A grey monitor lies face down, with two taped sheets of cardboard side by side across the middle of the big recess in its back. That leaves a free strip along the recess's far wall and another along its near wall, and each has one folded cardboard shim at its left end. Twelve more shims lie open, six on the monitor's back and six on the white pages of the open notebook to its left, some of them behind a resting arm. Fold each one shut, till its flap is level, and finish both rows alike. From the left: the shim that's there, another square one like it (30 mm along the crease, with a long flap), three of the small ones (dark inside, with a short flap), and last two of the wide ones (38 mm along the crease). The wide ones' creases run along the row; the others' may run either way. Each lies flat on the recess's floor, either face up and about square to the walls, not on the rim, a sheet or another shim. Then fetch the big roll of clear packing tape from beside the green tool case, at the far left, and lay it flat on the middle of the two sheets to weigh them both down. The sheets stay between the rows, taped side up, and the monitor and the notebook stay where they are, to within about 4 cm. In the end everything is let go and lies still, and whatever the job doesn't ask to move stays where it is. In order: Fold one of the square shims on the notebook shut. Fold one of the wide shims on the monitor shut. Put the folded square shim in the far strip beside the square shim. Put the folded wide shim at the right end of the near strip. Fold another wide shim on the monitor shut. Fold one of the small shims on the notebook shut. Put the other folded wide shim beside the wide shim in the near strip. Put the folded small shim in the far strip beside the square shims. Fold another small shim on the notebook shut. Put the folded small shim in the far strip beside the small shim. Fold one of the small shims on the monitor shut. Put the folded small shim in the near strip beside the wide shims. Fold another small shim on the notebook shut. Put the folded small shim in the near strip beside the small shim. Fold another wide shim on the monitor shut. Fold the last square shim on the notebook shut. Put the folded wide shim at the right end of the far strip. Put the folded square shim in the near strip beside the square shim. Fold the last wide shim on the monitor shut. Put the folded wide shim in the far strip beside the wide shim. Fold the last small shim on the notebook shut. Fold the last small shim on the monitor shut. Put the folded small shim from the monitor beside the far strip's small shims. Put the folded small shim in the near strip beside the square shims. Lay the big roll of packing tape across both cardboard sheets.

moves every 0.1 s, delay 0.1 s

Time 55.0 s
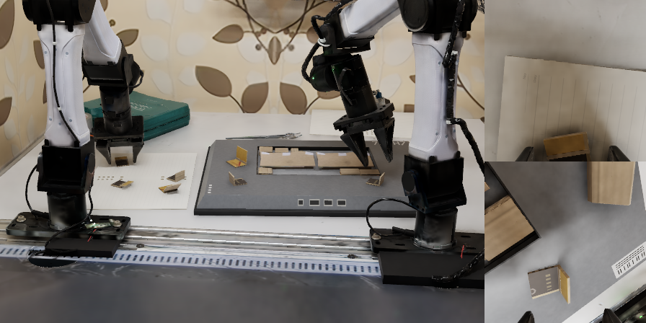C521 R563614539534592481581461455043 L436632587497593536599498512049

L500502503
L500502502
L500502502
L500502502
L499502501
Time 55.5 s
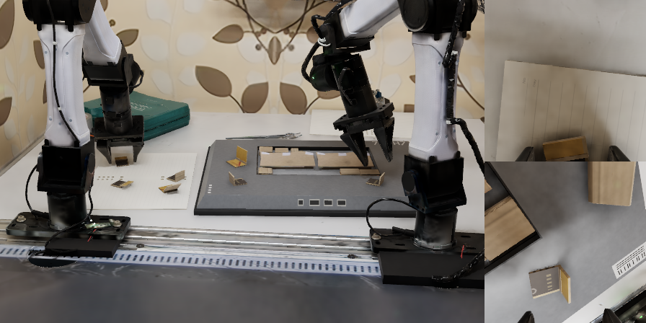C521 R563614539534592481581461455043 L436632588497593537599498513049

L498502500
L498502499
L499502498
L499502498
L499502498
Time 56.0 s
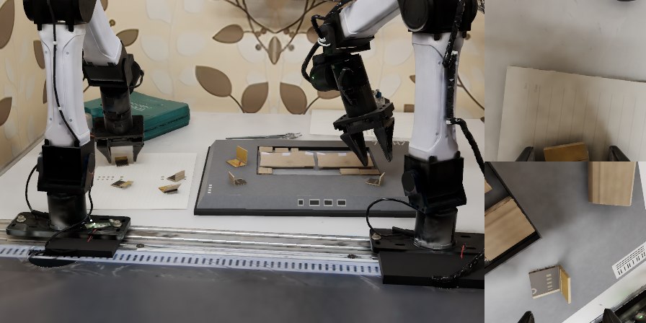C521 R563614539534592481581461455043 L435632589497592538599498513049

L499492498
L500482497
L500480497495507503500
L500478499492515505500
L500476502492521506500
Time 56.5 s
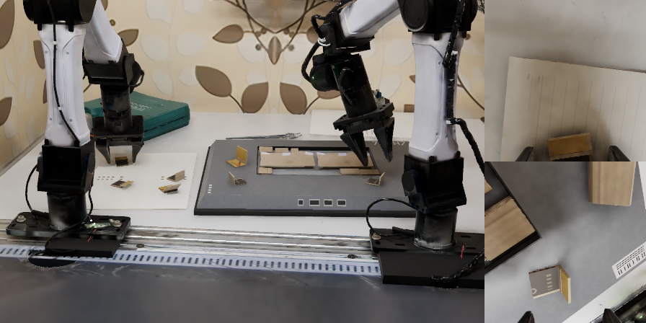C521 R563614539534592481581461455043 L435631587496594534599501511049

L501478502490525506500
L502484497488528505500
L502488494486529505500
L501487493486529504500
L501485493486529503500
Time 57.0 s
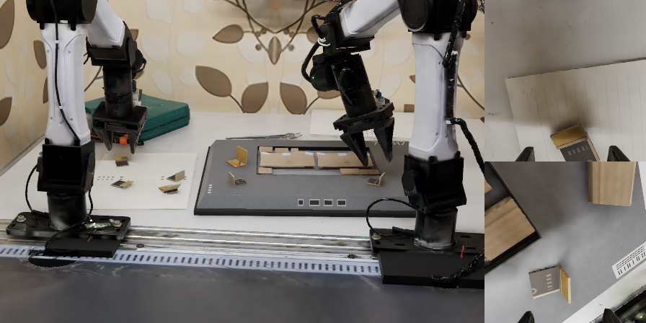C521 R563614539534592481581461455043 L435626588495597524598509483049

L501487492487529501500
L501490491487529500500
L502495491486529499500
L502498493486530499500
L502496495490539500500
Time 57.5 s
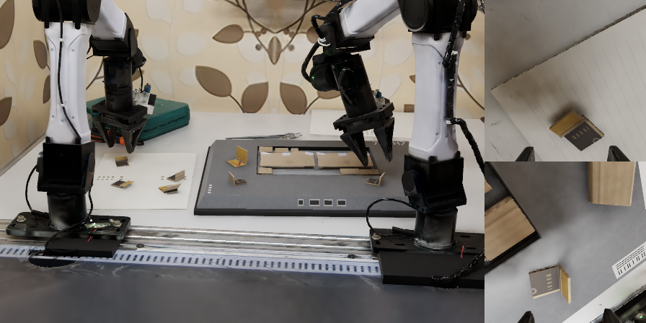C521 R563614539534592481581461455043 L435625587496599509587508451049

L502493496494549500500
L502491496496557500500
L502490499498561499500
L502490500499545498500
L502490501499529498500
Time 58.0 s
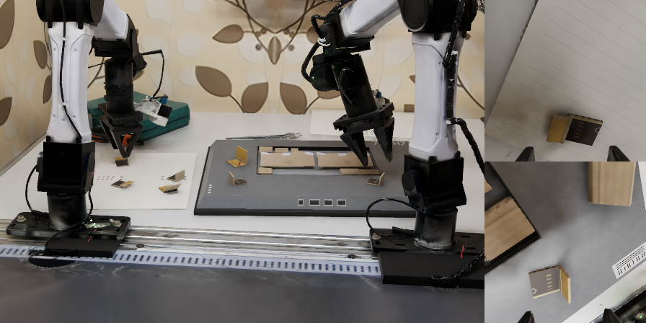C521 R563614539534592481581461455043 L435627586496600503545505411049

L503490501500515497500
L503490501500508497500
L503490501500504497500
L503490501500503497500
L502491501501501497500
